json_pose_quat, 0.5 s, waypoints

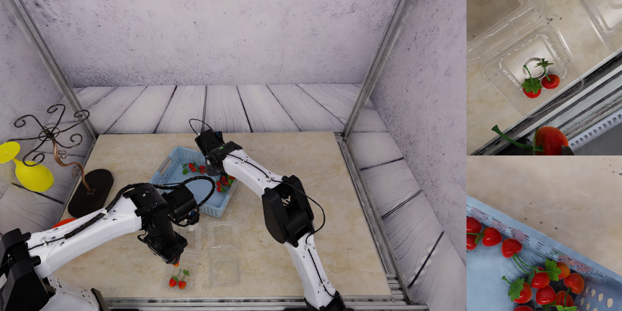R 477 -26 113, 56 -2 -83, 9 -99 8, 1. L 136 103 138, -16 -8 -98, -59 -79 16, 16. Camera -131 -67 874, 66 0 -75, 0 -100 -1
{"right": {"position": [0.477, -0.026, 0.113], "rotation": [0.027, 0.954, 0.056, 0.293], "gripper": 0.001}, "left": {"position": [0.136, 0.103, 0.138], "rotation": [0.063, 0.944, -0.317, -0.063], "gripper": 0.016}}

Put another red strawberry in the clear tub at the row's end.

{"right": {"position": [0.479, -0.001, 0.091], "rotation": [-0.022, 0.934, 0.220, 0.279], "gripper": 0.028}, "left": {"position": [0.102, 0.083, 0.091], "rotation": [0.063, 0.943, -0.321, -0.059], "gripper": 0.011}}
